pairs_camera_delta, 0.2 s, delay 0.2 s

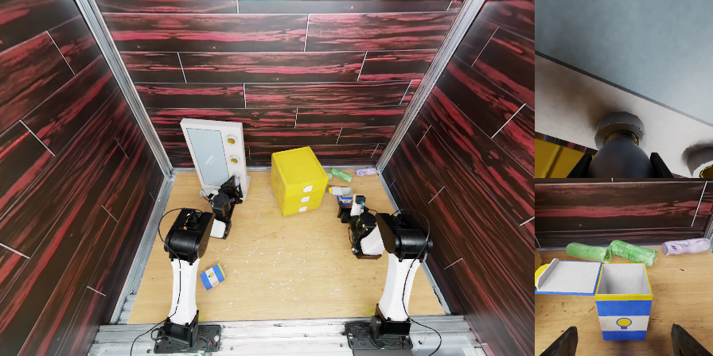R 370 116 986, 3 -63 78, 100 3 -1, 68. L -143 17 975, 15 -75 65, -40 -64 -65, 42. Camera 882, 1 -66 -75

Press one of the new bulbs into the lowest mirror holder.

R: position x=+0 y=+0 z=+0 grip=+1 | L: position x=+0 y=+0 z=+2 rotation rx=-0.5 ry=-0.2 rz=+0.1 grip=-7
